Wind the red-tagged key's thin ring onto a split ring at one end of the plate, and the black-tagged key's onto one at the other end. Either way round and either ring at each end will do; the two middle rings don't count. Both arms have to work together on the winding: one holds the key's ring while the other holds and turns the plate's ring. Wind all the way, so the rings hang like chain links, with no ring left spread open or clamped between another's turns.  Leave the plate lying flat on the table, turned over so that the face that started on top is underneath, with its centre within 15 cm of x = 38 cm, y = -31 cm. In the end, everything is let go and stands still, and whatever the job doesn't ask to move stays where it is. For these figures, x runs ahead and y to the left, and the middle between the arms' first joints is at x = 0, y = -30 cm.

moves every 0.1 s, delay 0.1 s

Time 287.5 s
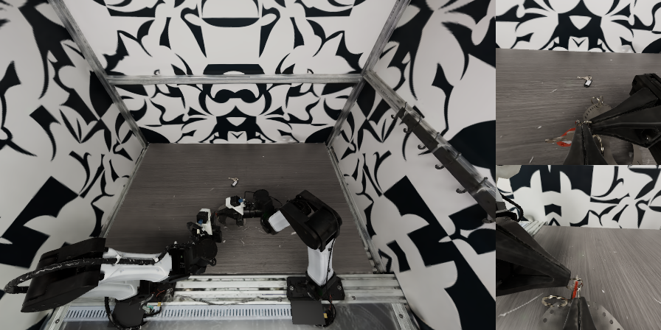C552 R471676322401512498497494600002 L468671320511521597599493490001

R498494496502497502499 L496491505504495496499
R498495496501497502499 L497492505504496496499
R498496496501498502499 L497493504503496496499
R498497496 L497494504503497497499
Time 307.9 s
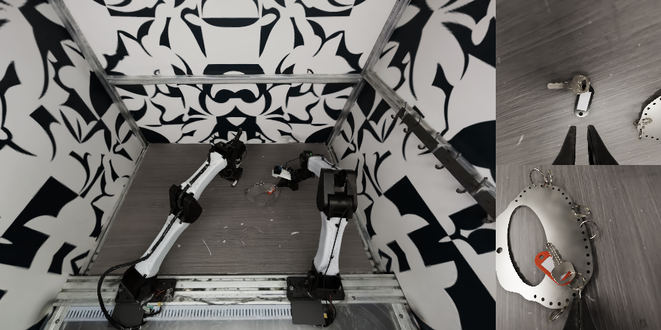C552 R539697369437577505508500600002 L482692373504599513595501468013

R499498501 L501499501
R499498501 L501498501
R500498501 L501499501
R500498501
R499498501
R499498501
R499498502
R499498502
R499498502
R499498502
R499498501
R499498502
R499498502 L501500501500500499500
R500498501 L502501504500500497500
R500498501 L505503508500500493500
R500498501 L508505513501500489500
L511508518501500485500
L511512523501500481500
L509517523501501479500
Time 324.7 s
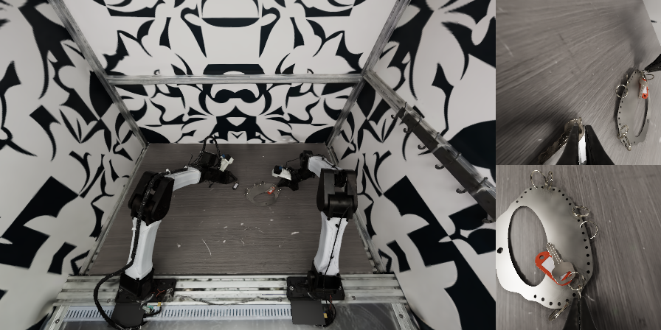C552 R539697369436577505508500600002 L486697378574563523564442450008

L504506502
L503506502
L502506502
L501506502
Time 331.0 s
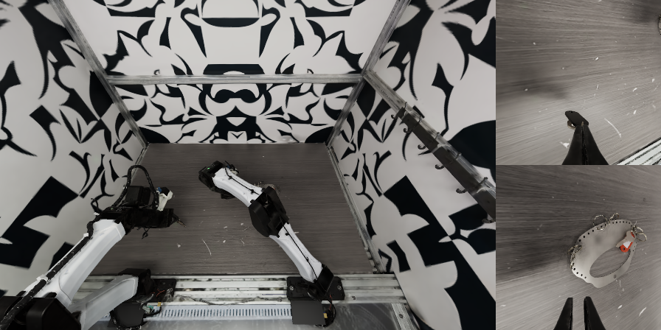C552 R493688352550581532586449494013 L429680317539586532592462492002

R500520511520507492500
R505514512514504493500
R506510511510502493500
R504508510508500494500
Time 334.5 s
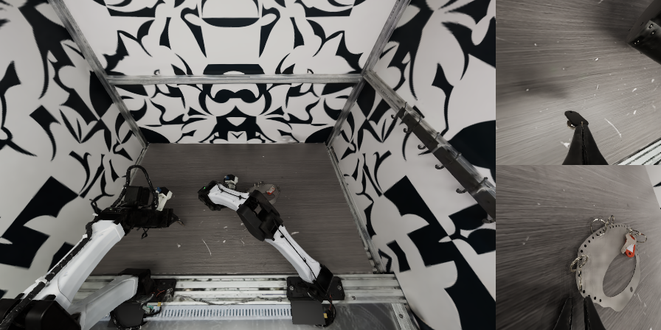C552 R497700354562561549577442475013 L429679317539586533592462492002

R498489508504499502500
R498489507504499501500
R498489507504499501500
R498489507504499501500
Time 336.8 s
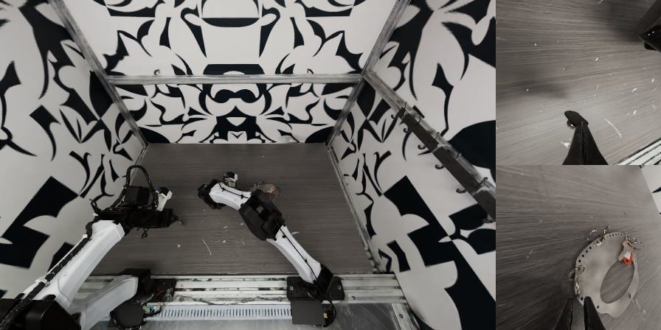C552 R497697356560560553579444473013 L429679317539586533592462492001

R505507503
R505507504
R502504503
R501502502
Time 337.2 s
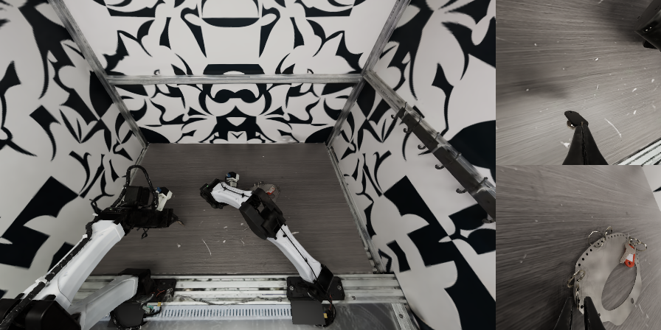C552 R498699357561560552578444474013 L429679317539586533592462492001

hold
hold
hold
hold
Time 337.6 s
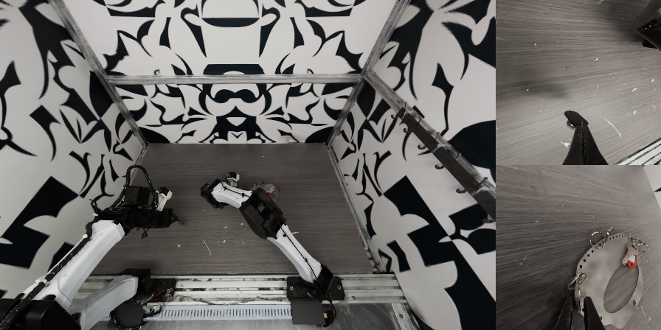C552 R499699358560560552578444474013 L429679317539586533592462492001

hold
R500498500501500500487
R499498500501500500487
R499498500
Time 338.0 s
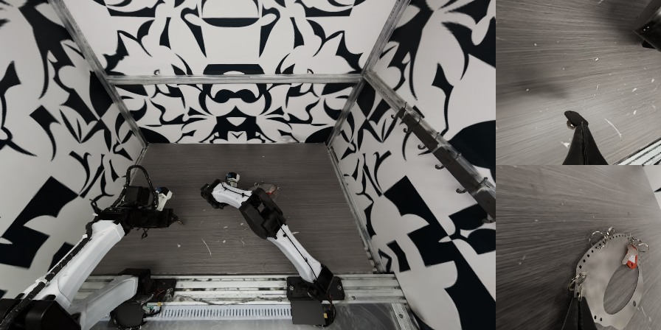C552 R499700358561560553578444474002 L429679317539586533592462492001

R499498500
R499498500
R499498500
R499498500
R499498500
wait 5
R500490499
R499481499
R497478494492497507498
R495477490484494513498
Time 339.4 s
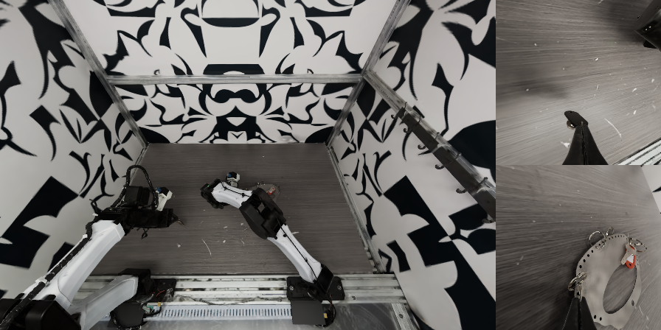C552 R499698357561560552578444473002 L429679317539586533592462492001

R493482483476490520498
R491492479471487524498
R488503477470481526498
R484510476471477528498
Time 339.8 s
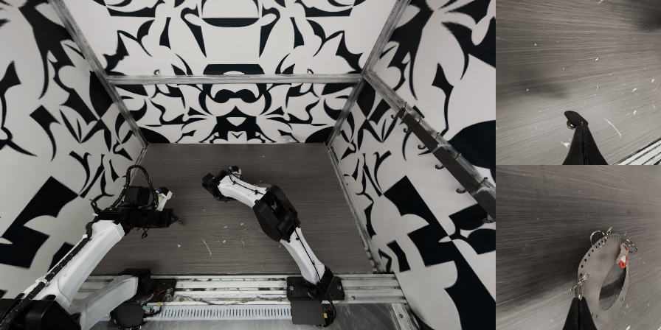C552 R499688353546576545588454488002 L429679317539586533592462492001

R479510476475472530498
R474507479480469532498
R471503481485466534498
R468500483489464535498
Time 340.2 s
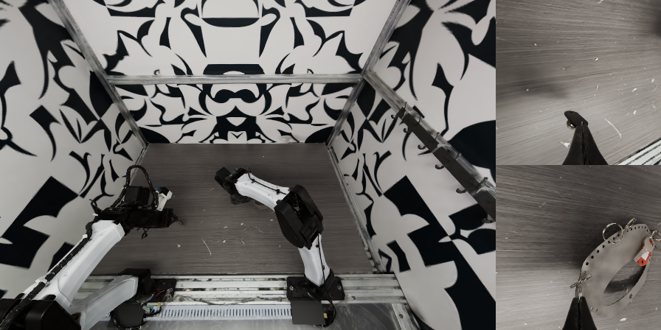C552 R500688346518593532596476516002 L429679317539586533592462492001

R466497485494462536498
R465495486499461536498
R464493486503460536498
R464490487506460536498
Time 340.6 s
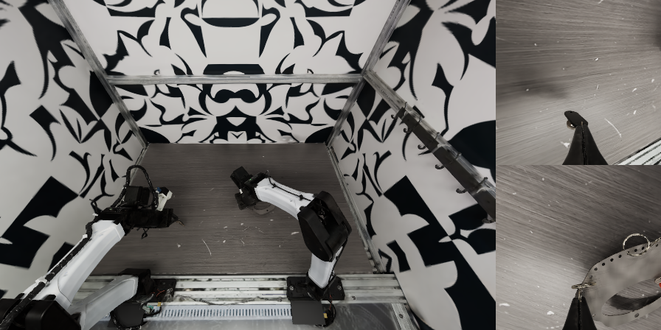C552 R499688339485596524590503544002 L429679317539586533592462492001

R464486488510459536498
R465484488514460535498
R466481488518460535498
R466478488521460536498
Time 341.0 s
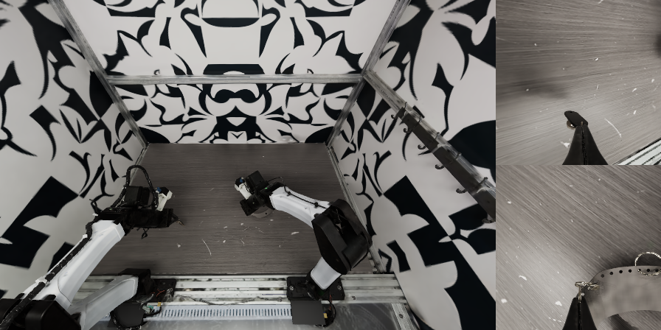C552 R496688334455587519569520569002 L429679317539586533592462492001

R468476488524460535498
R469474488527461535498
R471472487529461534498 L510498502494500502499
R472470486531462534498 L520497504488501504499
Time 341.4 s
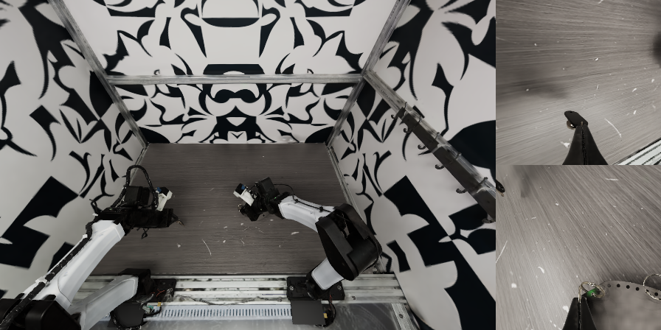C552 R493688330431571514540521589002 L429679317539586533592462492001

R473469487535463532498 L527494507483501506499
R473471487537464529498 L527492508482499508499
R473474489541467524498 L525493506481498509499
R473479491544470521498 L524495502479497510499
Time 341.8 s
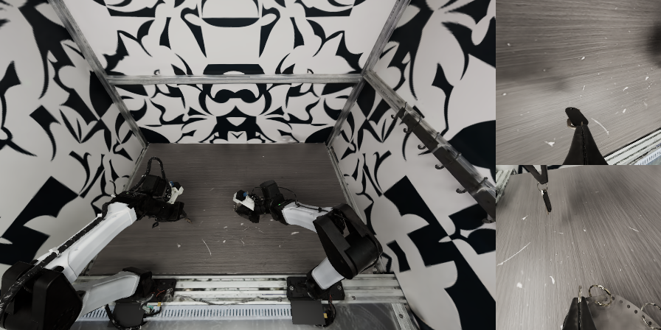C552 R488683328414550510511500599002 L439678321537591519593464493001

R474482490546472519498 L523496500478497511499
R474483490547473518498 L523496499477498511499
R474483488548474517498 L523496497477498511499
R476483488549475517498 L523496496477499511499
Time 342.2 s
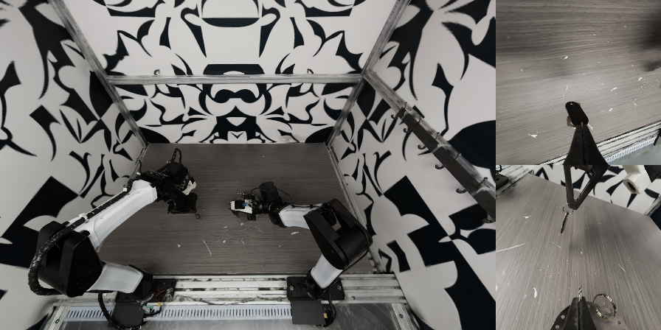C552 R482680329407536509494462592002 L449676325530595501595470499001

R477484487549476516498 L522496493476499512499
R478485487550477516498 L522495492476500512499
R479485486550478516498 L521495491475500512499
R479485486551479517498 L521494489474500512499
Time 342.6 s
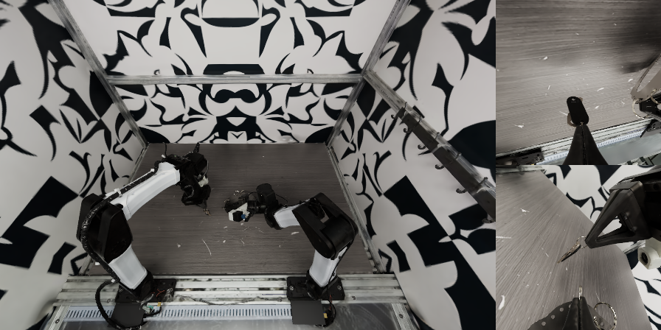C552 R476678328403524507487427567002 L459675329523596484597477503001

R484486487539483514498 L512495485479500509499
R489486489527486511498 L503496481484500507499
R494487489517489508498 L495496478488499506499
R496492489511490506498 L495496483491500505499
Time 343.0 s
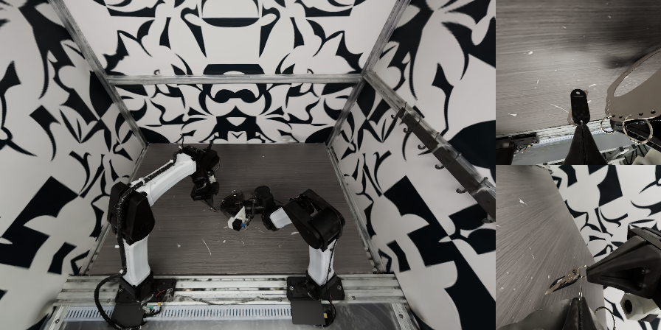C552 R472676328401514503488409541002 L464675329518594471598483505001

R497496488508491504498 L498497487494500503499
R497498488506491504498 L499497489495500503499
R497499490504492503498 L499498491495500502499
R498500492502494502498 L499499494497500502499
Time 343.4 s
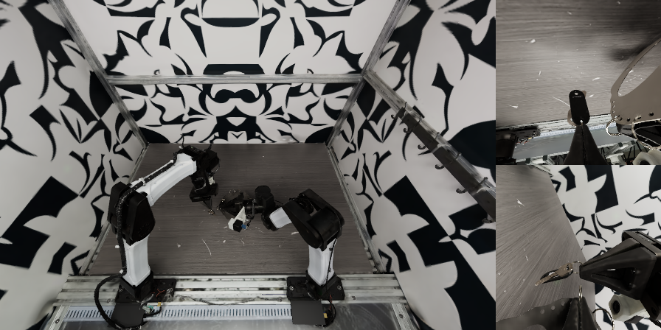C552 R472674327401511500490406534002 L463674327516593467599485506001

R499500494501496501498 L499501497
R500500496 L499502498
L500502500
hold
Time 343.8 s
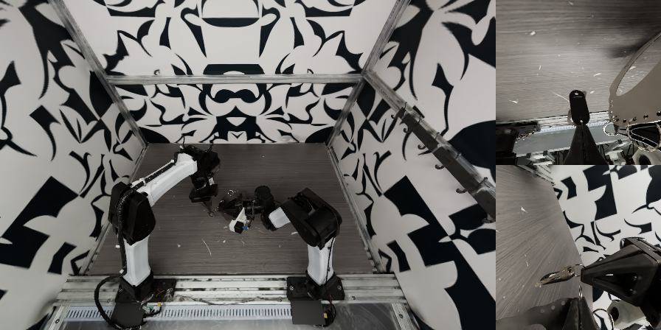C552 R471673325401509496490406531002 L463673325515593465599487507001

R500503501
R500503501
R500502501
R500502501
R501502501
R501502501
R500502501
R500502501
R500502501
R500502501
R500502501
R501502501
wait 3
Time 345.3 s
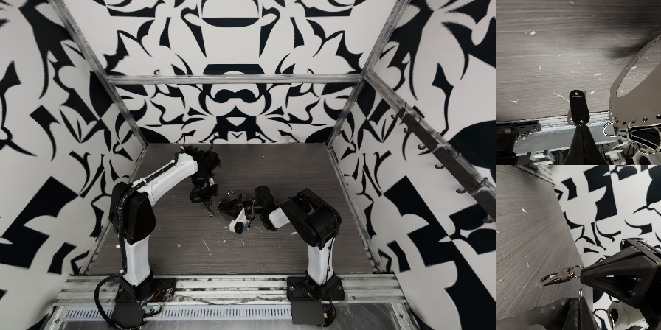C552 R471674324401509495490406531002 L463674325514592465599487507001

hold
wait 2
L502500500500498492499
L503500500501495485499
L504499498501493478499
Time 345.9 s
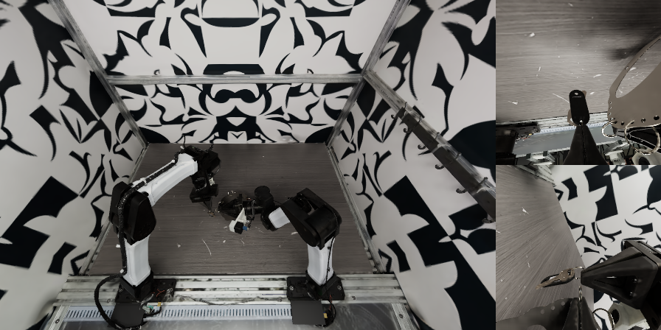C552 R471674324401509495489406532002 L463675325516592465599486507001

L505494499503491474499
L509489502505491471499
L512489502506492470499
L513490502505494473499
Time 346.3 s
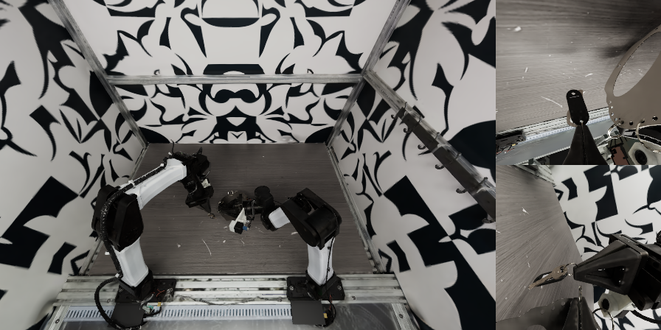C552 R471674324401509495489406532002 L462676324536587467593468517001

L513490503505495477499
L514489504505497482499
L513489503504499487499
L509490502503499491499
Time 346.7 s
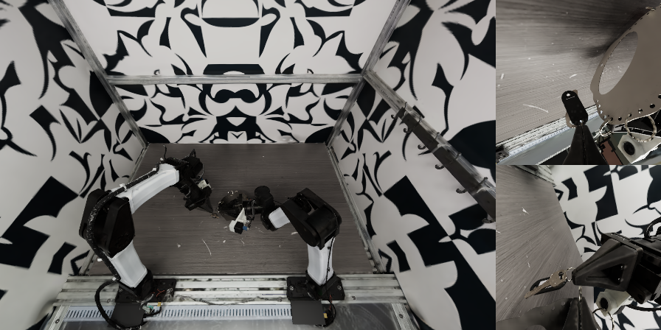C552 R471674324401509495489406532002 L465676324552581472585452521001

L506491500502499493499
L504492499501499495499
L503492498501499495499
L502492498501499495499
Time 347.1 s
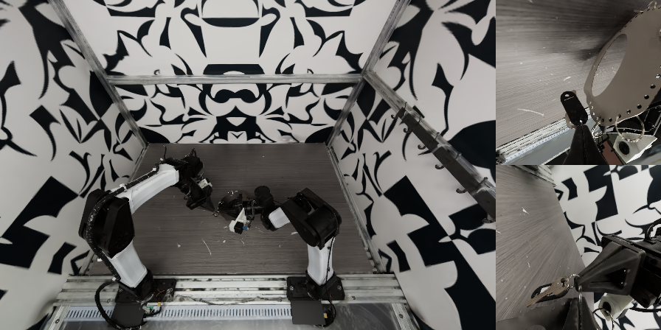C552 R471674324401510495489406532002 L466675325554580473584450520001

L502492498501499495499
L502493498501500496499
L501495499
hold
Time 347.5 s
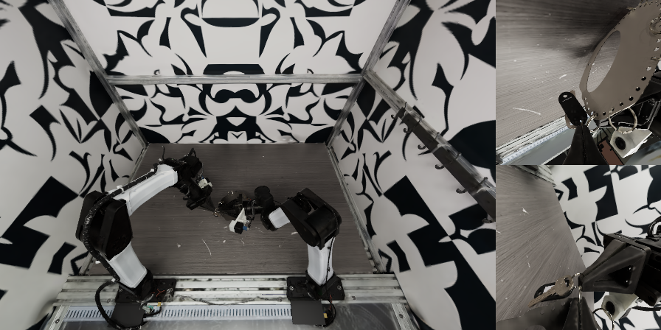C552 R471674324401510495489406532002 L467673325557578474582447520001

hold
hold
hold
hold
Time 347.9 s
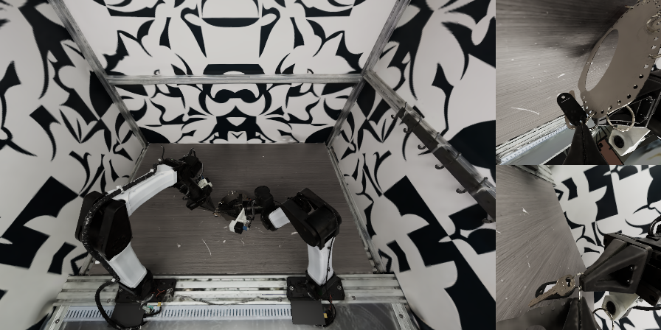C552 R471674324401510495489406532002 L467673325558577474582446520001

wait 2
L501501500
L502502500
L503502500
L504501500
L505500500
L505500501
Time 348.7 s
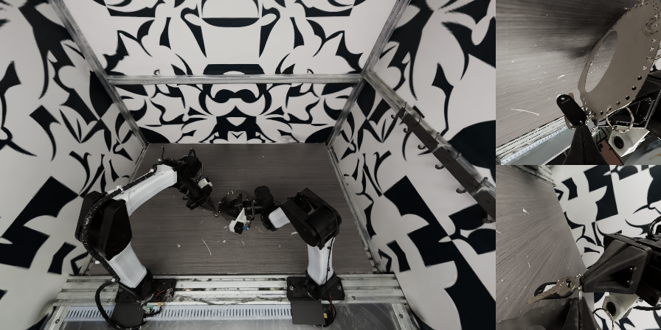C552 R471674324401510495489406532002 L467673325558577474581446520001

L505500501
L505500501
L504500501
L505499501
L505500501
L504500501
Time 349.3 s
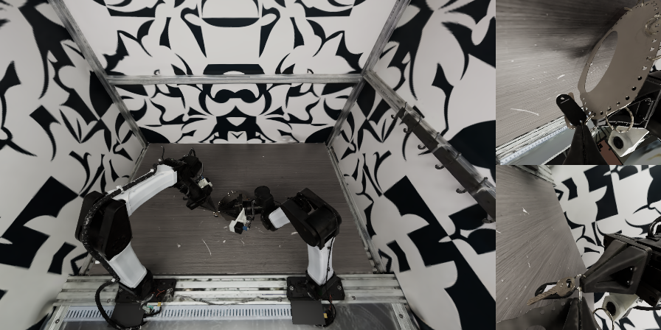C552 R471674324401510495489406532002 L467673325558577474581446521001

L503500502
L502500503
L502499502
L502500502
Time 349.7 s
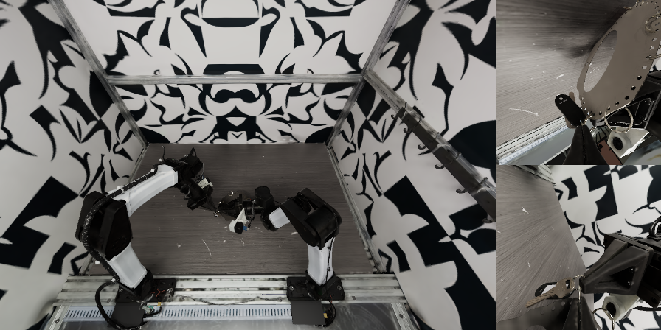C552 R471674325401509496490406532002 L468673325558578474582446521001

hold
hold
hold
hold
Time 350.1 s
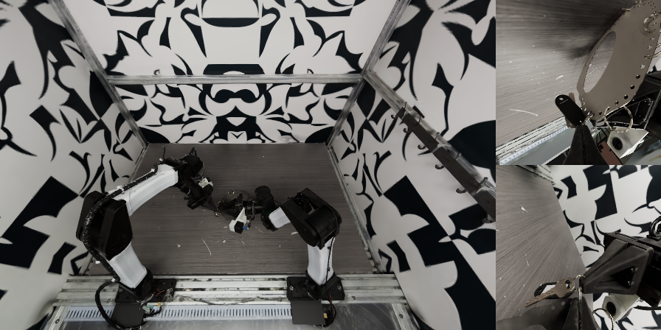C552 R471674325401509496490406532002 L468673325557578475582446520001

hold
L502501499
L503502499
L503501499
L502501499
L502501499
L502500499
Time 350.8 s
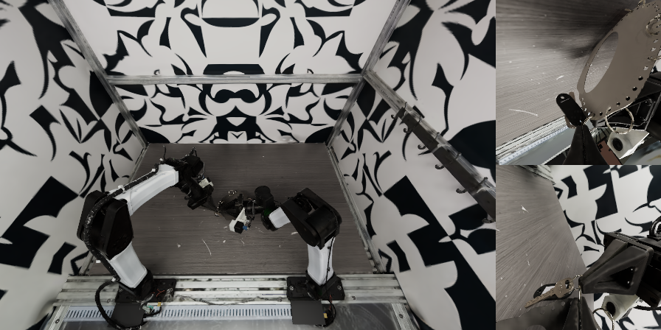C552 R472674325401510496490406532002 L468673325557578474582447521001

L502500499
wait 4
L501499500
L500498500
L499496500
L498495501
L497494501
L497493501
L497494502
L497494502
L497494502
L497494502
L497494502
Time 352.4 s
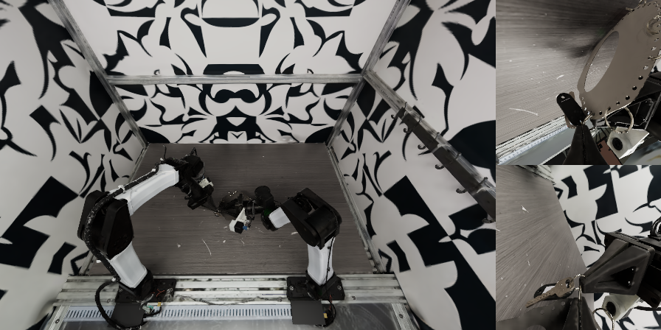C552 R472674325401510496490406532002 L468673325557578474582447521001

L497495503
L498496503
L499497502
L500498502
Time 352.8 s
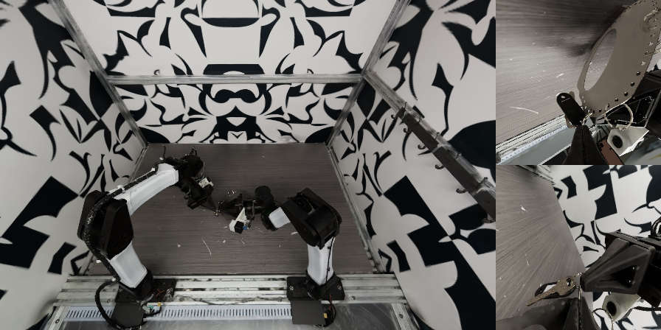C552 R472674325400509496490406531002 L468672325557578473582447520001

L500498502
L500498502
L500498501
L500498501
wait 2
R501505498497500498499 L499496502505499500499
R501509497496500497499 L499494503509498499499
R502511497495500497499 L498492503511498499499
R502511497495500497499 L498492503511498500499
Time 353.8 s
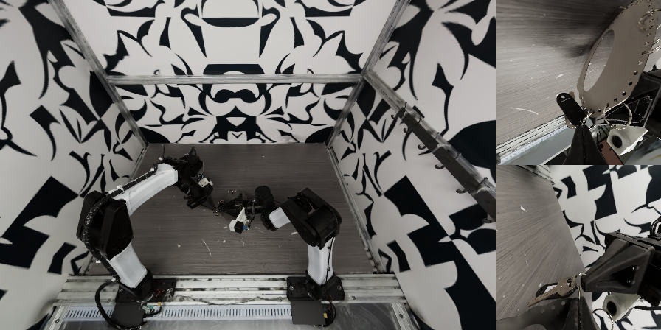C552 R471673325400509496490405531002 L468672325558578475582446520001

R503514496494500496499 L499493503508498500499
R504519495492500494499 L499496502506498501499
R505523493490500493499 L499497502505499501499
R505524493489500493499 L499497502505499501499
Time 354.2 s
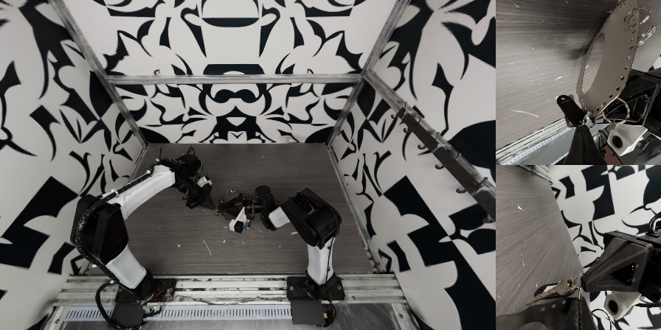C552 R471672325400508496491405530002 L467671326558579479581445518001

R505524493489500493499 L499497502505499501499
R505524493490500493499 L499497502504499500499
R505524493490500493499 L499497501503499500499
R505524493490500493499
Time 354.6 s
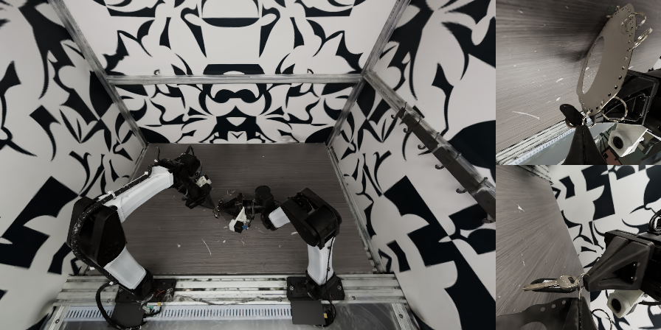C552 R471673325400508496491405530002 L467671326558580482582445517001

R505524493490500493499
R505524493490500493499
R505524493490500493499
R505524493490500493499
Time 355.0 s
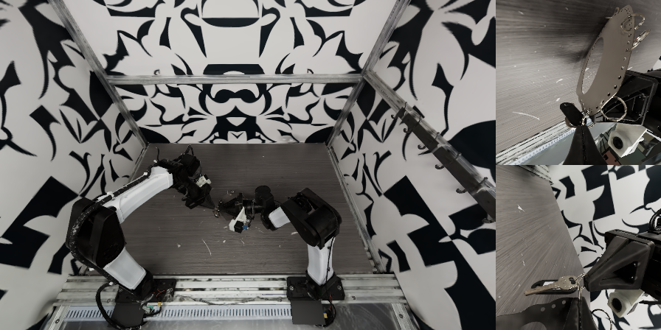C552 R471673325400508496491405530002 L467671326558580483581445517001

R505524493490500493499
R505524493490500493499
R505524493490500493499
R505524493490500493499
R505524493490500493499
R505523493485500493499 L500499500507500502499
R505521493480500493499 L499499500515500504499
R505520493476501494499 L498499500521499507499
R505519494474502494499 L498499501523499508499
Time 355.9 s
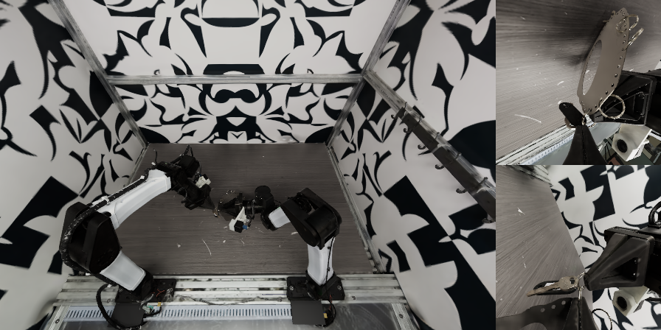C552 R471672325400508495491407534002 L467670325556582490583445512001

R506519496473503494499 L499500504523498509499
R506519498473504494499 L500502506524497509499
R506519499473504494499 L500503508524496509499
R506518500474505494499 L500503509525495509499
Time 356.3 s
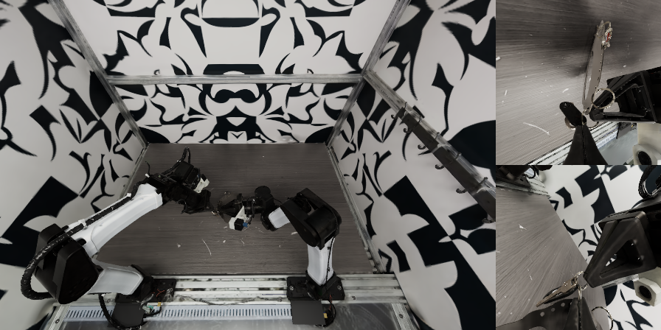C552 R471672323401507492490413549002 L466669323550586509586450500001

R506516501474506494499 L500504510526494510499
R506515502475506494499 L500504511526494510499
R506513504475507495499 L500504512527493510499
R505510506476508495499 L500502514528492510499
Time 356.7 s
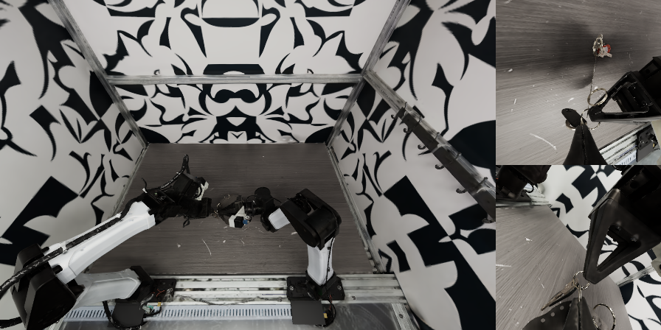C552 R471672321401507490488424564002 L467669321543585530590457491001

R505507507477508496499 L500502515528490509499
R504505508478508497499 L500501516529489509499
R504504509479509497499 L500500517529488509499
R504503508480508497499 L499498517530488508499
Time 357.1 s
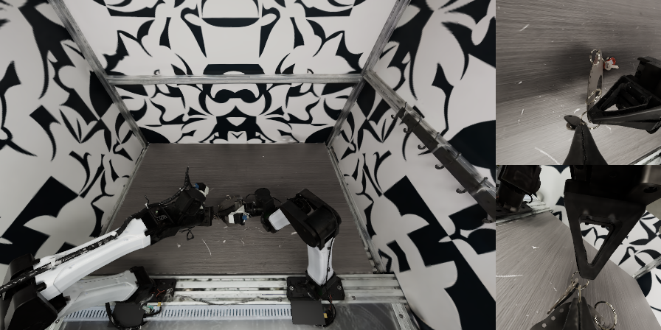C552 R471674320401508489487439578002 L467670320536579550593467485001

R504502508481508497499 L499497517530487507499
R503500508482508498499 L499496517531486507499
R503498508483507499499 L499496516531485506499
R502495507483507500499 L499495515531485505499
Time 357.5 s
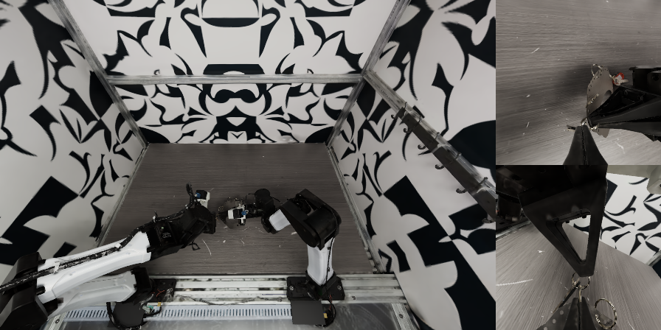C552 R472676320401510490487456589002 L468670320528566570596478483001

R502494507484507500499 L499495514531484505499
R502494506485506500499 L499495513531484505499
R502493505485506500499 L498494511531484504499
R501491505486505501499 L497493509532484503499
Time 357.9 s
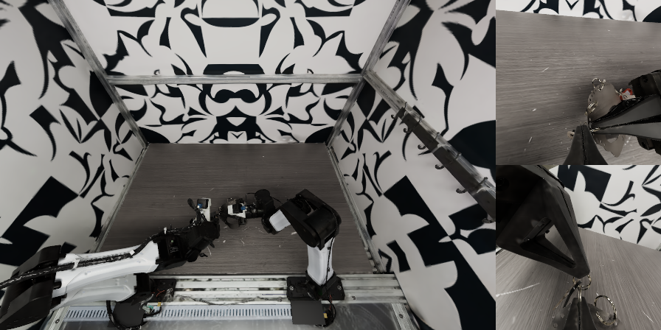C552 R472677321401511492490473596002 L468671320518548586598487486001

R501489504486505501499 L497491508532484502499
R501488503486504502499 L497490506532484501499
R501488502491503502499 L496489505524486500499
R501488500495502503499 L495488503516489498499
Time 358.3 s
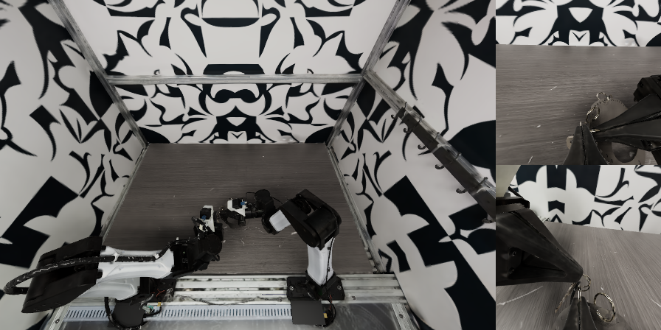C552 R472677322401512495494489599002 L469672321509524597600495492001

R500487499499500503499 L495488502509492497499
R500490497 L495492501506493498499
R501494497 L496496501505494499499
R501495496 L496497500504495499499
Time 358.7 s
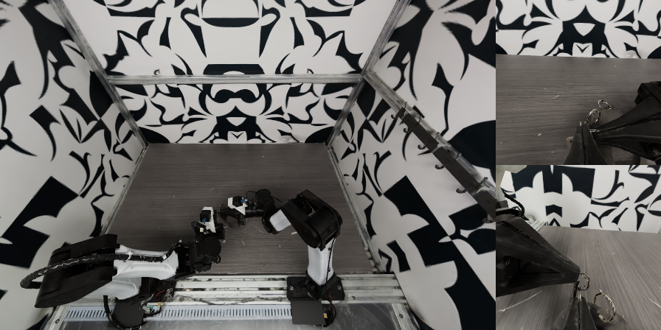C552 R472675323401510497496491600002 L469670322506517598600495495001

R501496496 L496498501503495499499
R501497496 L496499501502496499499
R501499497 L496500501501497500499
R500500497 L496501501
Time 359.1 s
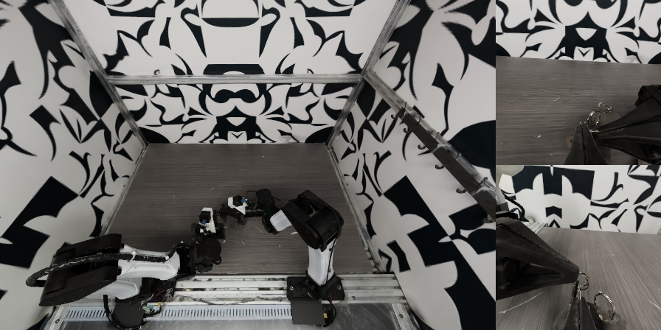C552 R472674323401510497496491600002 L469669322504514599600493497001

R500500497 L496502501
R500500497 L496502501
R500500497 L497502501
R500500497 L497502500
R500500498 L497502500
R500500498 L497502500
R500500498 L497502500
R500500498 L497502500
R500500498 L497502500
R500500498 L497502500
R500500498 L497502501
L498502501
L498502501
L498501501
L498501501
R500499500 L498501500500500500499
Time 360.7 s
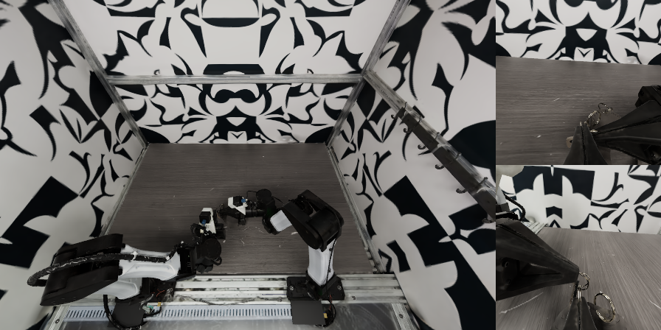C552 R472674322401510497496491600002 L469669322504514599600493497001

R499498502 L499501499
R499498502
R499498502
R500498502
R500498502
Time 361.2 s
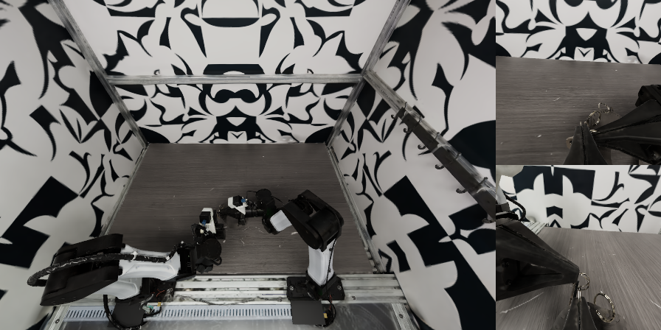C552 R472674322401510496496492600002 L469669322504514599600493497001

R500498502
R500498502
R500498502
R500498502
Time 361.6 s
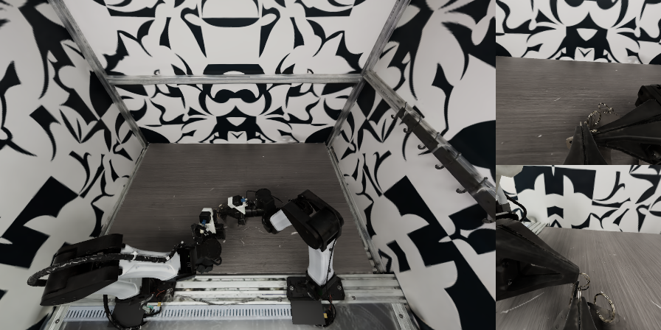C552 R472674322401510496495492600002 L469669322503514599600493498001

R500498502
R500498502
R500498502
R500499502
